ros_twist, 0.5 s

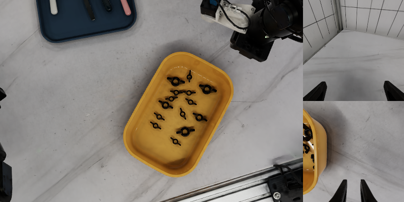R 324 -219 89, 14 20 -97, 75 -66 -2, 24. L 395 349 99, 89 33 -32, 35 -94 3, 92. Camera 156 8 772, 14 -3 -99, -29 -96 -1

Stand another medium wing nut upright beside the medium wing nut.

right_twist: {linear: {x: -0.124, y: 0.216, z: -0.012}, angular: {x: 0.08, y: -0.07, z: -0.02}}
right_gripper: {position: 0.024}
left_twist: {linear: {x: 0.000, y: 0.000, z: 0.000}, angular: {x: 0.00, y: 0.00, z: 0.00}}
left_gripper: {position: 0.092}
